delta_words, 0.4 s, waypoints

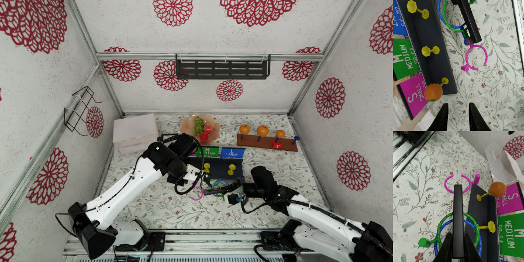R 123 758 286, -85 50 18, -17 -57 80, 14. L -39 667 311, 24 95 19, -29 26 -92, 25. Camera 894, 0 78 63, 100 0 0

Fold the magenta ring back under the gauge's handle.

R right 20 up 18 near 12 tipaway 24 ccw 22 tipleft 10 close 14 L right 34 down 1 near 53 cw 36 tipleft 12 open 8
